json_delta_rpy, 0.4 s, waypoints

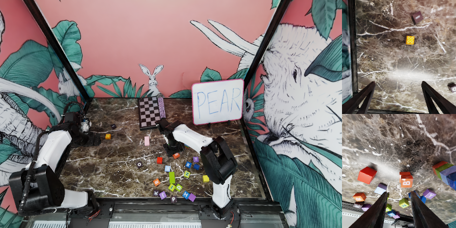R 267 -86 70, 0 0 -100, 46 -89 0, 48. L 296 366 127, 28 3 -96, 11 -99 0, 93. Camera -111 -73 895, 62 1 -78, 1 -100 0

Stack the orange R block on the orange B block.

{"right": {"position": {"x": -133.9, "y": 95.4, "z": 2.9}, "rotation": {"roll": 1.2, "pitch": -0.6, "yaw": 4.5}, "grip": 0.52}, "left": {"position": {"x": -0.1, "y": 0.0, "z": -0.3}, "rotation": {"roll": 0.0, "pitch": 0.1, "yaw": 0.0}}}
